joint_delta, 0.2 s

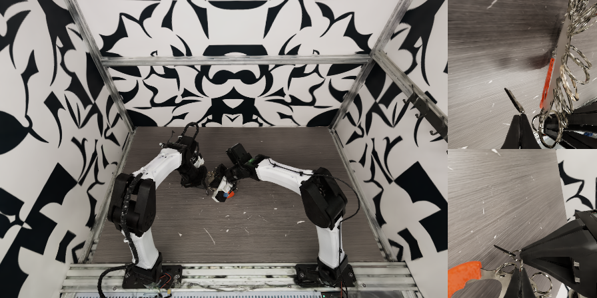R joints 42 117 86 -24 -37 -109, 311 102 117, -5 75 -66, 32 63 70, 1. L joints -15 105 78 -58 24 -15, 313 138 104, -6 -42 -90, -2 -90 43, 3. Camera -128 61 899, 63 -1 -78, -1 -100 1

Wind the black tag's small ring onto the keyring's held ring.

R500496498500503483499 L496500514468509511497
